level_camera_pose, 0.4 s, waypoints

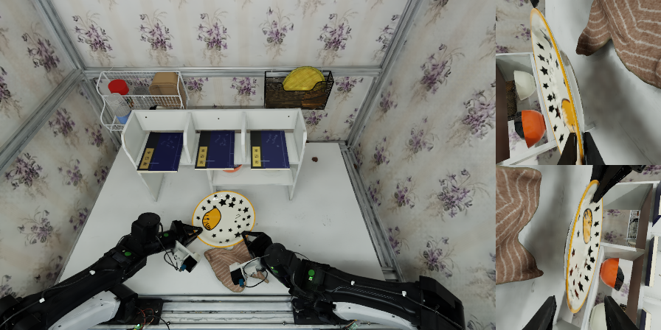R -3 723 312, -62 37 70, -27 -93 26, 44. L -165 752 352, 76 45 47, -37 89 -25, 5. Camera 864, 0 76 65, 100 0 0
R499681328438537570473407526044 L459688338576545547463589475005

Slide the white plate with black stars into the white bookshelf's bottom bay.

R506677333442528577483404522045 L453689337565548559464588468000
